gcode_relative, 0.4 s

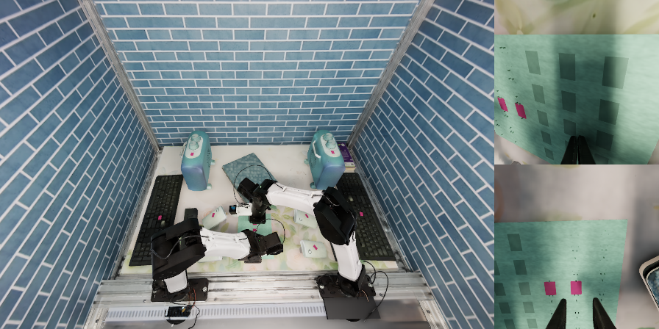R 259 23 44, 1 14 -99, 100 -4 1, 24. L 154 34 15, 41 -3 -91, -91 1 -41, 0. Camera -129 64 884, 64 -1 -77, -2 -100 0

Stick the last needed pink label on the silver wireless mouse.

T1 G91 G1 X-4.9 Y-3.0 Z-8.2 A0.2 B-0.2 C0.5 S25.0
T2 G91 G1 X0.3 Y-0.5 Z0.0
